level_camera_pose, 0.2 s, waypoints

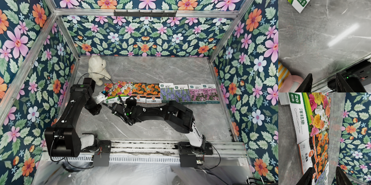R -44 857 434, 5 49 87, 3 -87 49, 39. L -258 817 337, 1 100 -1, 78 -2 -63, 39. Camera 948, 0 87 50, 100 0 0
R489714358505549587503413549039 L435704334501600499578498437039

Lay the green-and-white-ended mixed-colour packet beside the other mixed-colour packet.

R491715358507548587501412548040 L435703335500600501579501438040
